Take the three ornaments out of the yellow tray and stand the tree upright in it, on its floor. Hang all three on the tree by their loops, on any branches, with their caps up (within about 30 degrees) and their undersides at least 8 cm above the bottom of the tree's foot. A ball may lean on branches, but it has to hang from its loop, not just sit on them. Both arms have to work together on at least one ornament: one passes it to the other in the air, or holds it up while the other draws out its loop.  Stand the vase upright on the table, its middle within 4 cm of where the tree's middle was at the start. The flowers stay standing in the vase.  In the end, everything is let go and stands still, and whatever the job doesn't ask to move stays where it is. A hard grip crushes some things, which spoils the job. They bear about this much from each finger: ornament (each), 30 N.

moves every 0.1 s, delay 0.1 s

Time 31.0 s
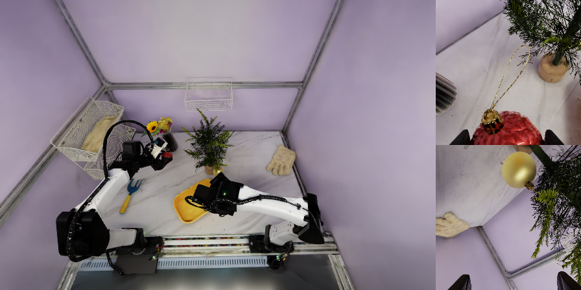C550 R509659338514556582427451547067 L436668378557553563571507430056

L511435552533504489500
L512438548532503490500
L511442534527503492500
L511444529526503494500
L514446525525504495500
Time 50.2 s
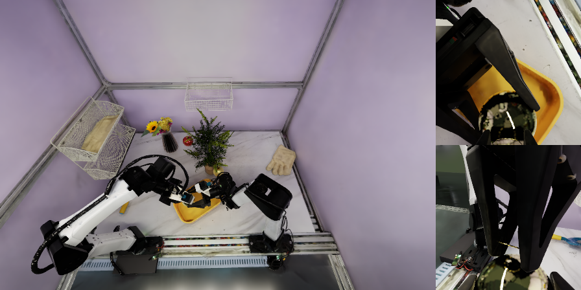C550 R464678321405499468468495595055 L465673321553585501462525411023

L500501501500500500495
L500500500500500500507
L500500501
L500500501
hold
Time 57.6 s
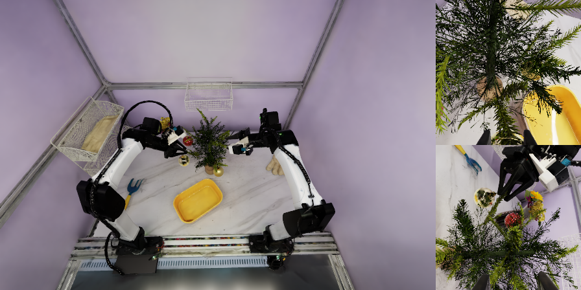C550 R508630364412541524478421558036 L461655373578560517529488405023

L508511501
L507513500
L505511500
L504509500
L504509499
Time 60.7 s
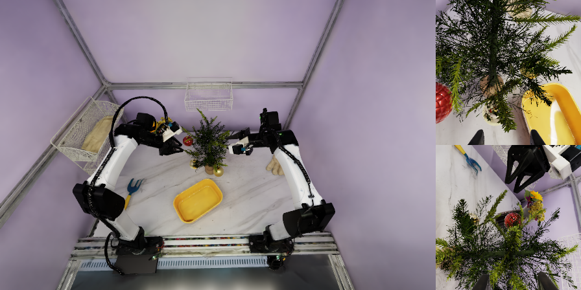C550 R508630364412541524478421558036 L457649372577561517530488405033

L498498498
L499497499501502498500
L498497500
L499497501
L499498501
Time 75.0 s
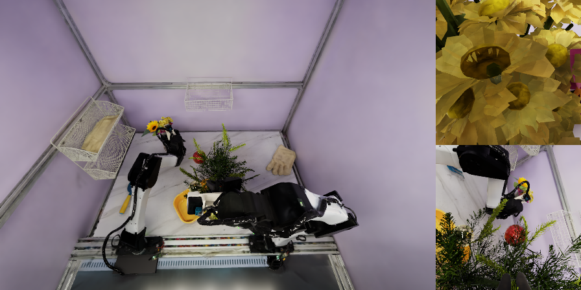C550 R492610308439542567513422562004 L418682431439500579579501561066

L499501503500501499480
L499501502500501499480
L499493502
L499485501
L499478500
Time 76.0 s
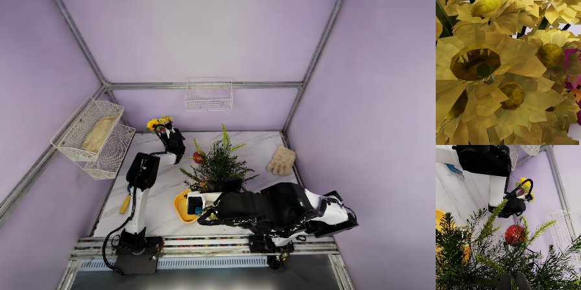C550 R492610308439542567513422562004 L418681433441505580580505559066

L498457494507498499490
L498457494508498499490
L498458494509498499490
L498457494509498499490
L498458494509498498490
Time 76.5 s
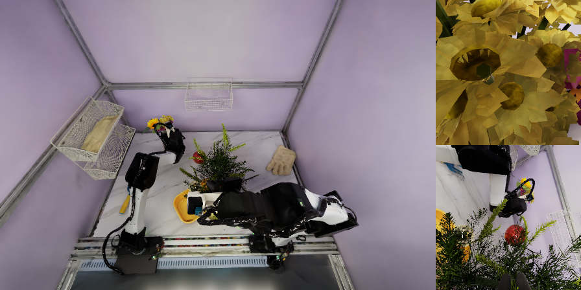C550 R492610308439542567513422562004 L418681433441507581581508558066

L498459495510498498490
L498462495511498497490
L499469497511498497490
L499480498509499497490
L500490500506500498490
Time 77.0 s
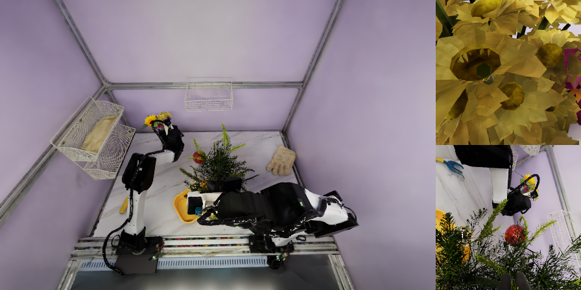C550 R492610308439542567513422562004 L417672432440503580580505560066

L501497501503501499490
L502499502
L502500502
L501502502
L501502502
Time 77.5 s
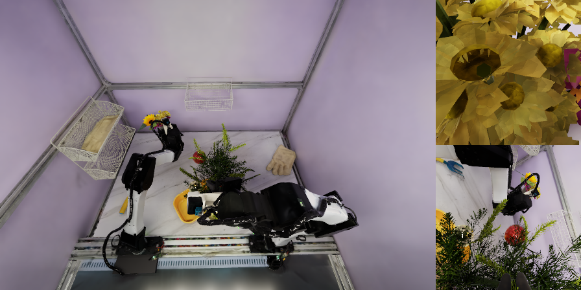C550 R492610308439542567513422562004 L417670432439500579579501561066

L501502501
L514502494499508500490
L526501486500516500490
L536501479499523500490
L544497476500527500490
L549492477502529499490
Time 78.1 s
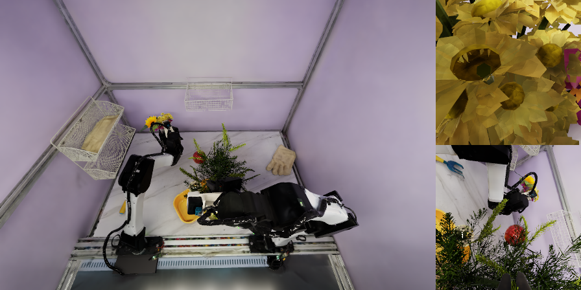C550 R492610308439542567513422562004 L423672426452503588588504547066

L549491477503530498490
L547493477503530498490
L546496477503529498490
L546497476502529498490
L547498475502529498490
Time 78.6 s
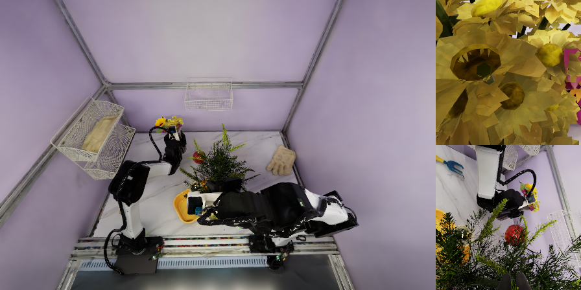C550 R492610308439542567513422562004 L439671418485503599599503514066

L548497474503530498490
L548495473503530497490
L548495472503530497490
L547495471503530497490
L547495470504530496490
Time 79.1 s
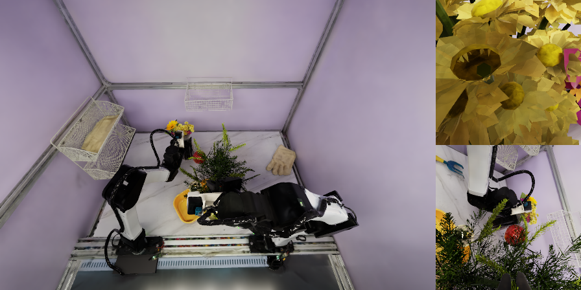C550 R492610308439542567513422562004 L454672410517505598599503483066

L547496470504530496490
L547497469503530496490
L547496468503530496490
L547496466503530496490
L546496466503531496490
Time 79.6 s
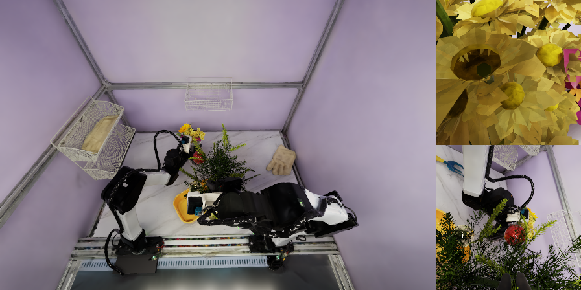C550 R492610308439542567513422562004 L472673400552506585585501448066

L545498466503530496490
L543501467502529496490
L534510473502523497490
L527519480501518497490
L517529489500511498490
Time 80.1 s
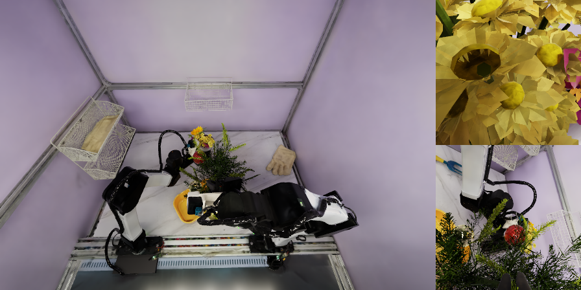C550 R492610308439542567513422562004 L485672390576501565565501424066

L509535495499506499490
L505533497499503499490
L503527496
L502520496
L502515495
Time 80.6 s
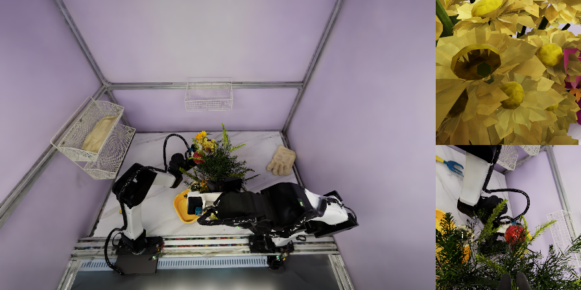C550 R492610308439542567513422562004 L487680390578502562562501422066

L502514495
L502515495
L502516495
L502517495498502500490
L501517495497502500507
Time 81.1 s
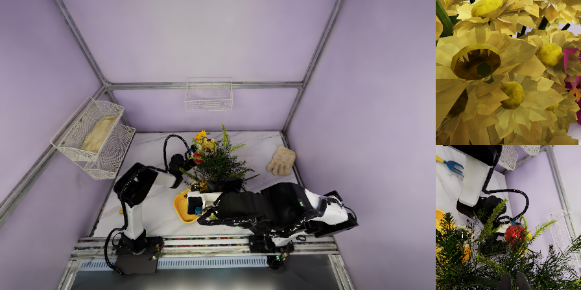C550 R492610308439542567513422562004 L487680390579500562562502422066

L501512496497501500500
L501507497
L501507498
L501507499
L500506500498500501514
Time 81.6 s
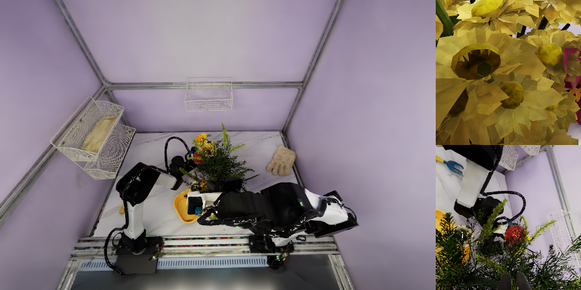C550 R492610308439542567513422562004 L488681389579499561561501421066

L499506501498500501513
L499510501496500502508
L500519502493500504500
L500521502492500505500
L500521502492500505500
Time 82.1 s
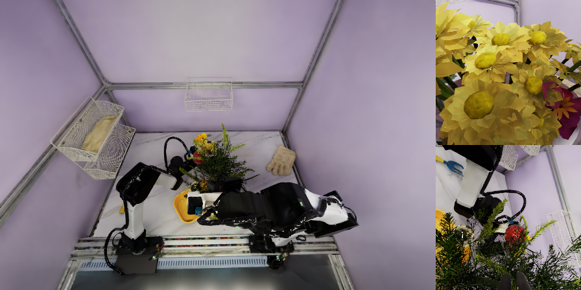C550 R492610308439542567513422562004 L488678388579493560561503421078

L500520502492500505514
L499517502493500504514
L498513500495500503508
L496508499497499502500
L487504491
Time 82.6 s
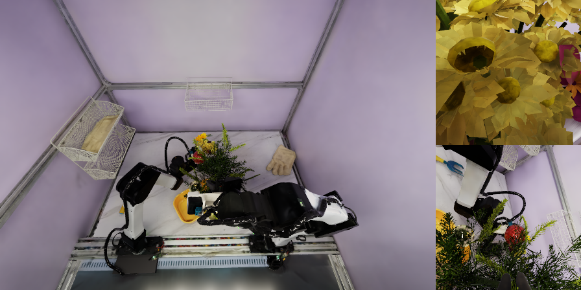C550 R492610308439542567513422562004 L488682388580500560560500420091

L477503483
L471499478
L471486481505500498500
L476478485507500497500
L485479489507501497500
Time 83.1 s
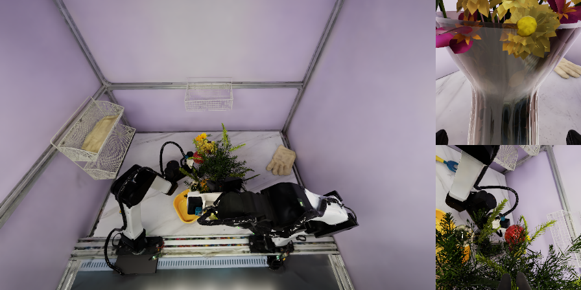C550 R492610308439542567513422562004 L480688382579506561561497421091

L487482490506501497500
L488484491506500497500
L487486491505500498500
L488485492505500498500
L488484492506500498500
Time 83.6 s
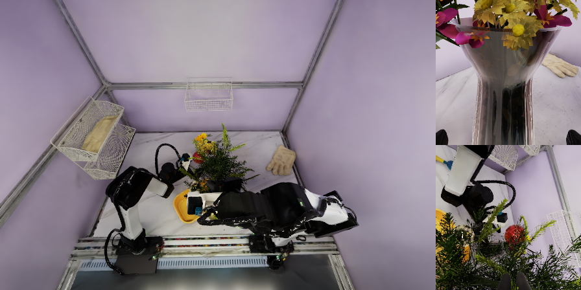C550 R492610308439542567513422562004 L476687379580505560560497420091

L488485492506499498500
L488487492505499498500
L490486494505499498500
L493485496505500498500
L495485497505500498500
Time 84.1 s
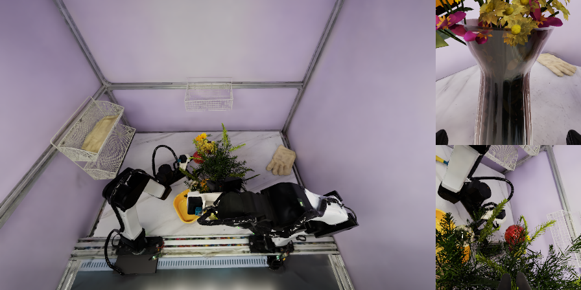C550 R492610308439542567513422562004 L474686377580504560560497420091

L495486497505500498500
L495487498505499498500
L495487498505499498500
L496489499504499499500
L498493499
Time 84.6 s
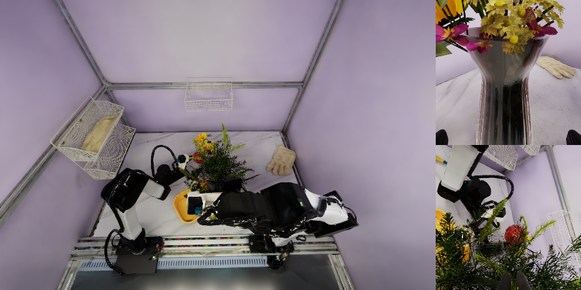C550 R492610308439542567513422562004 L473684376580501560560499420091

L499497500
hold
L500503500
L499503500
L500502500
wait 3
R494501502500497500496 L488506509499499502500
R489502503501494500496 L477510517498499504500
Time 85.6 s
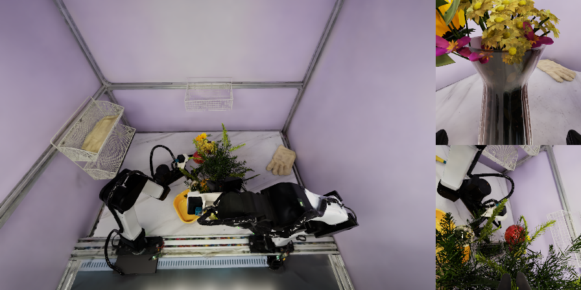C550 R492610309438543566513422562004 L472682376580500560560500420091

R485502504501491501496 L470513523497499505500
R482501502501488501496 L471513526497504505500
R480498500500487503496 L475514526497509504500
R480495499500486504496 L478517525496511504500
R477495499501484505496 L480519522495508501500
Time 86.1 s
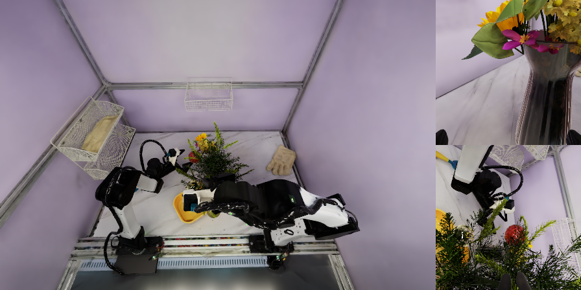C550 R487613312435545562505422562004 L456683389578503562562504422091

R474496499501482505496 L482516520495504498500
R472495499501480505496 L491513512496503497500
R470492497501479506496 L498509506497502498500
R471496495501480507496 L503504502498503498500
R471503493501481507496 L504502502499503498500
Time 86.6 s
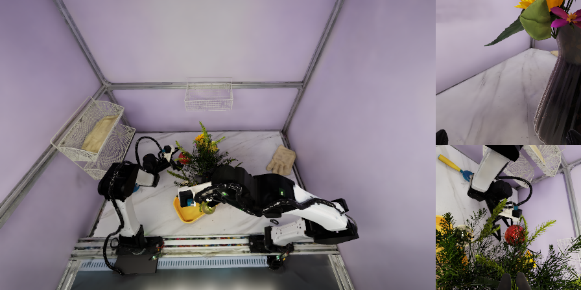C550 R480615316427546551495422563004 L451687393579505561561501421091

R476516492501485506496 L504502502
R483522491501489507496 L503503502
R490521491502492509496 L502504502
R493517493502494512496 L502503501
R493507495502495514496
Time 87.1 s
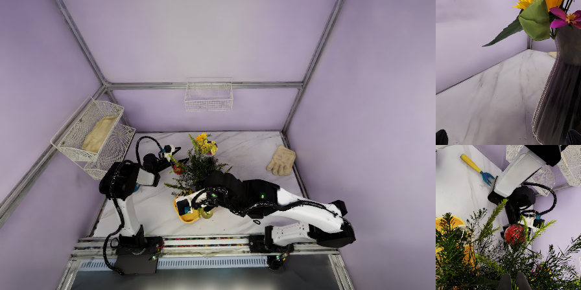C550 R476635315426552544484424563004 L452688393580504559559499420092

R492500496502495514496
R491500496501496511496
R490503496501496509496
R490502495500496507496
R492501495499496505496
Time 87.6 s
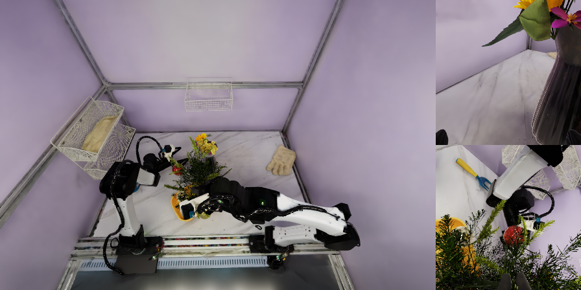C550 R476636315422543545491421560004 L452687394580504559559499419092

R493501495498496504496
R494501495498496504496
R494501494498496503496
R494501494498496503496
R495501494498496503514
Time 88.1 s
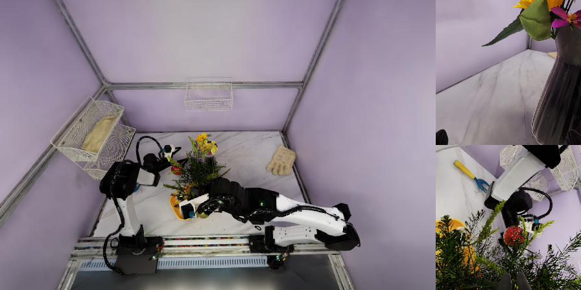C550 R475636315421542545492420560004 L452687394580504559559499419092

R496501495498497502513
R498501495498497501509
R501507497498499498500
R503511498498500496500
R503511499498500495500
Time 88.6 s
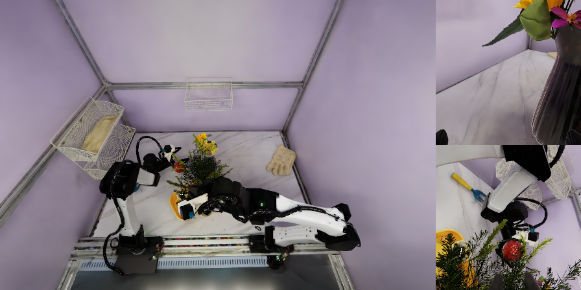C550 R473634314417537542494420560016 L452687394580504559559499419092

R503510500498501496516
R503509500498501496516
R503508500499501497509
R502504501
R501502501
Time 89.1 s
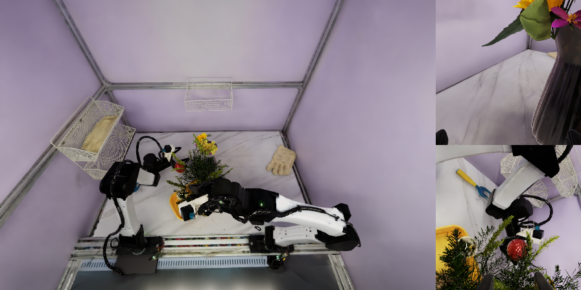C550 R474636314418541541491421561031 L452687394580504559559499419092

hold
R500499500500500500510
R500499500500500500510
R500499500500500500505
R501498500
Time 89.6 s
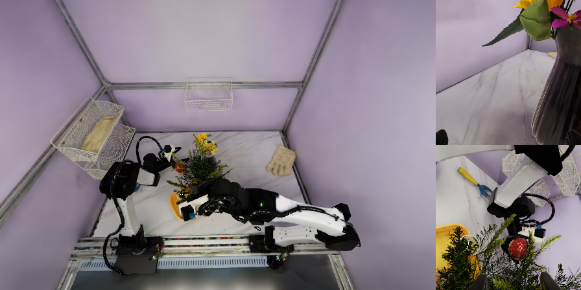C550 R475637314419541541491421561040 L452687394580504559559499419092

R508494496
R516490492
R523486489
R525483487
R522484489
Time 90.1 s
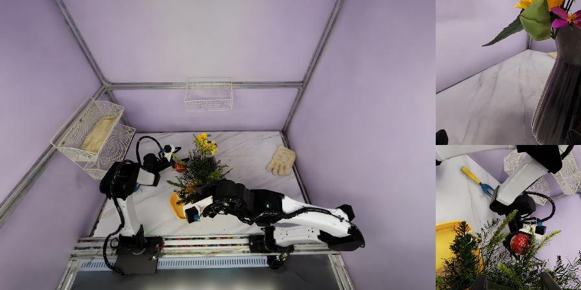C550 R480635311419541541491422561040 L452687394580504559559499419092

R515488494
R512490496
R511491496
R511490495
R511488495
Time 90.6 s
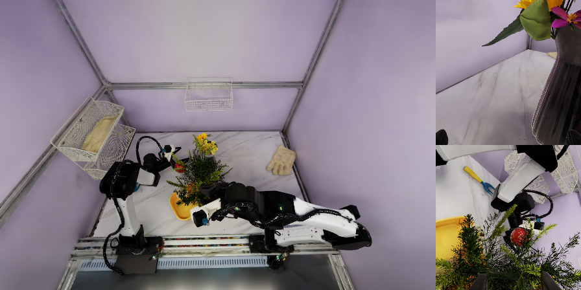C550 R485634308419542541490422561040 L452687394580504559559499419092

R510487496
R509487496
R509488496
R508488498
R506489499
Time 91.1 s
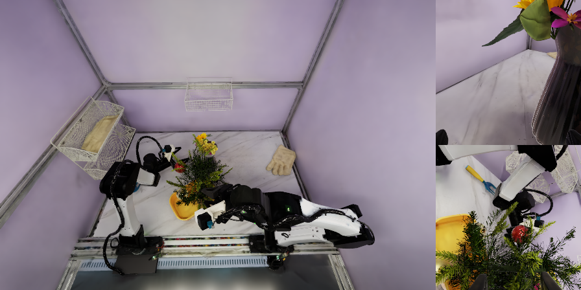C550 R488632307419543541490422561040 L452687394580504559559499419092

R503490500
R502491500
R501491499
R501491499
R501492500
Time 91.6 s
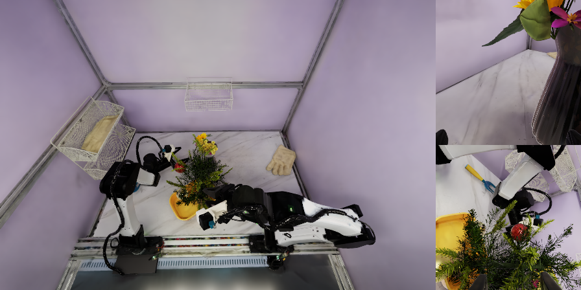C550 R489631306419542541490421561040 L452687394580504559559499419092

R500495500
R500498500
hold
hold
hold
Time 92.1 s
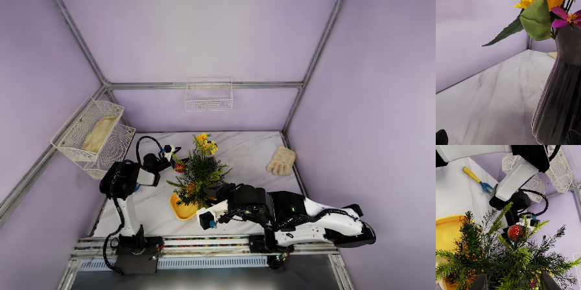C550 R489629307419541542492421561040 L452687394580504559559499419092

R506497497 L494502486498499504500
R513494493 L489504472496498508500
R518491491 L485504459495498511500
R523490491 L481498456497500512490
R525491492 L481500457497502512490
R522496494 L484507461495504510494
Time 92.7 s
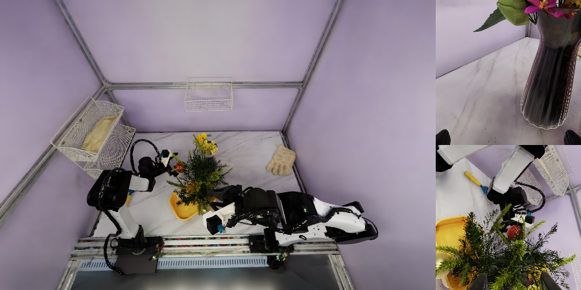C550 R495625302417539540492421561040 L446687382578515561561502421082

R523496493500503498500 L486513457493506509489
R525496493500503497500 L486515453492507509489
R521497496500503497500 L490512461493507507494
R514501502500504497500 L491510460494508506491
R507506506501505497500 L490513457493508506491
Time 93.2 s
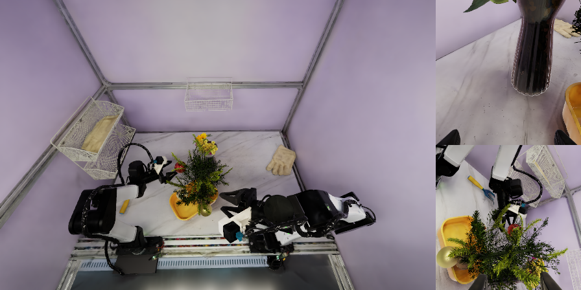C550 R502620298416538539493421561040 L441689371578526557559503419070

R503507504501503497500 L487514451493508506487
R501505502 L488514448493509506491
R501505501 L490515447493509505487
R500504501 L492517446492510504491
R500504500 L494517445493510504487
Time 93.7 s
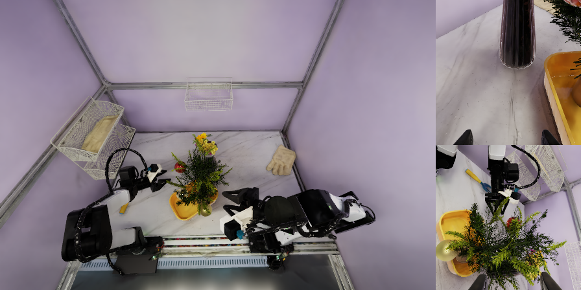C550 R504621299418539542493421561040 L432692356577538552554505416047

R499503500 L496517445493511503491
R499503500 L499515446495512503493
R499503500 L501513448496513502500
R499503500 L504512451498515502500
L506513455499517501500
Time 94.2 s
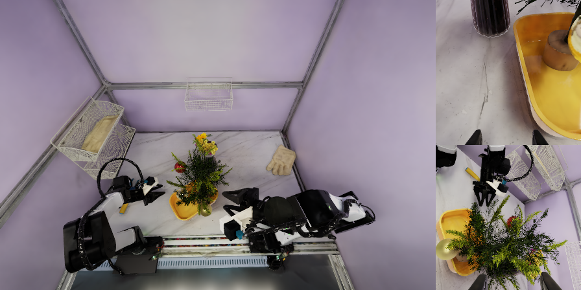C550 R504622299418540542493421561040 L428700340577548541546503411037

L507518461499517499500
L506521466499515498500
L508520473500514499500
L511518478501513499500
L516512484500510499500
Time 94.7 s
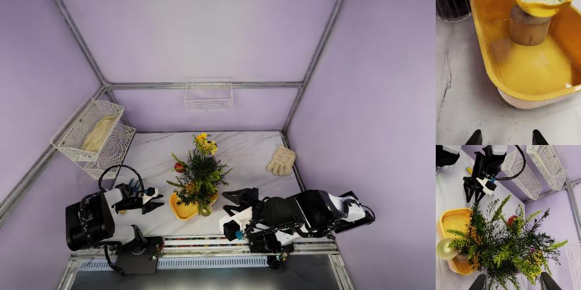C550 R504622299418540542492421561040 L429709331583550527530502405037

L519508488499506498500
L521504491499503498500
L519502495498500497500
L517499496498498497500
L515497496497498496500
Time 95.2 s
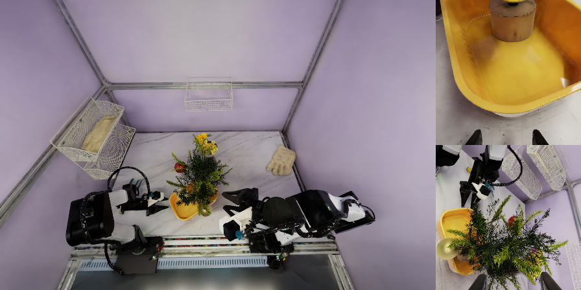C550 R504622299418540542492421561040 L435712330583551522522504403037

L515496495497498495500
L515496494497498495500
L516496492497498495500
L515495492497498495500
L515495493497498495500
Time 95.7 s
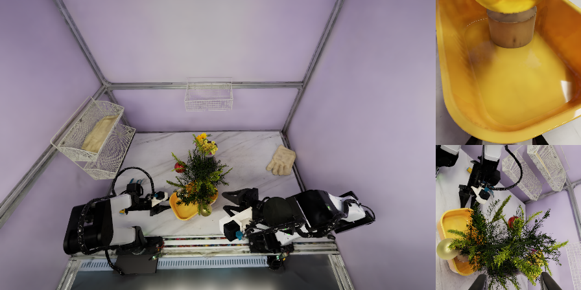C550 R504622299418540541492421561040 L439712330583551522523505403037

L515496493496499495500
L515497492496499496500
L515497492497499496500
L511497492497499496500
L507498493497500496500
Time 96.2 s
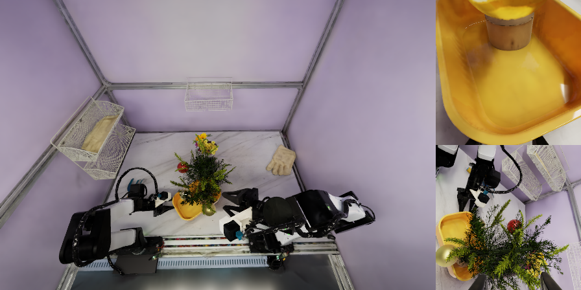C550 R503622299418540541492421561040 L444712329583550523525504403037

L504498494497500497500
L504499494498500497500
L498494492498501497500
L491490490498501497500
L492490490499501497500
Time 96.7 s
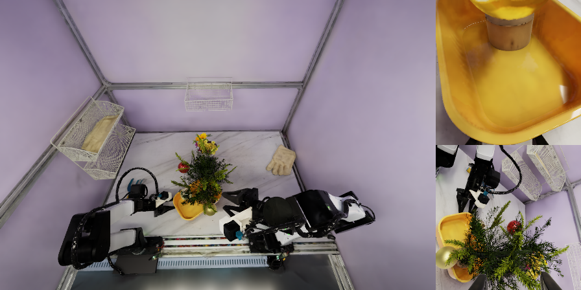C550 R503622299418540541492421561040 L443712329583551523526501403037

L492486491500502497500
L494486488500503496500
L492485489500503496500
L496488490500503496500
L499489488498503495500
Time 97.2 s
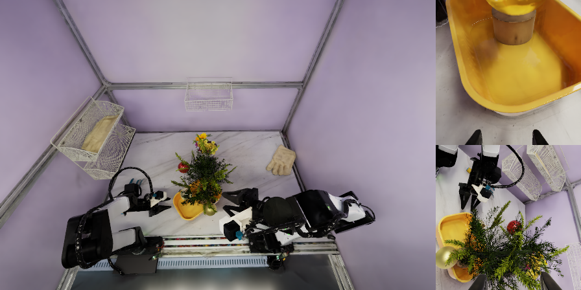C550 R503622299418540541492421561040 L438709329582551524526504404037

L500490488498502495500
L498489490498501495500
L497488492499501495500
L497488492498501495500
L499489492498502495500
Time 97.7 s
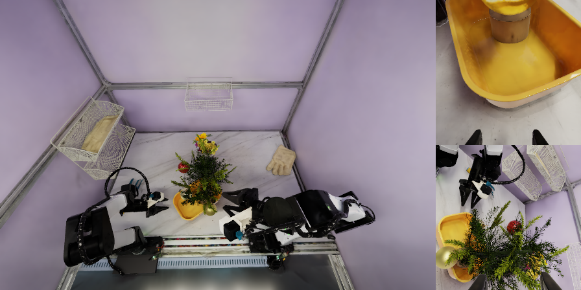C550 R503622299418540541492421561040 L435707327583551523525503403037

L502490492498502495500
L503492492498501496500
L503493493498500496500
L503493494498500496500
L503493495499500496500
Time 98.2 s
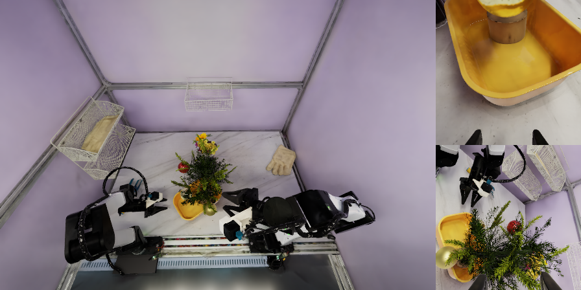C550 R503622299418540541492421561040 L435706326583551521524502403037

L503494496499500496500
L502495498500499497500
L501496499
L501497500
hold
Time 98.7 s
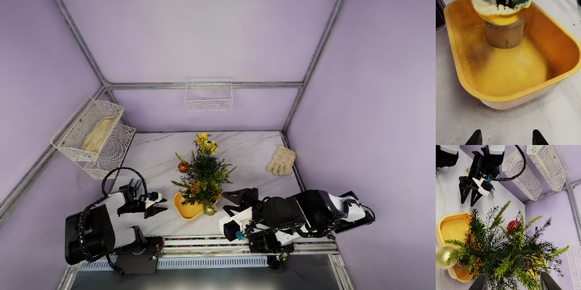C550 R503622299418540541492421561040 L435705325585548522524501403037

hold
hold
hold
hold
hold
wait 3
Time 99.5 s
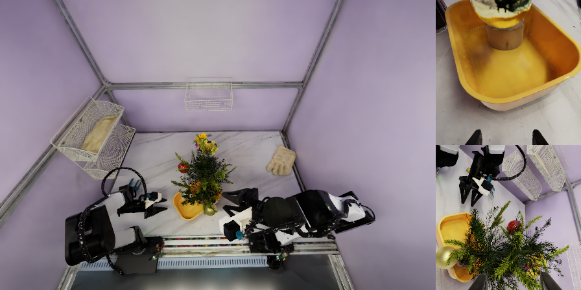C550 R503622299418540541492421561040 L435704325585548522524501403037

hold
hold
hold
hold
hold
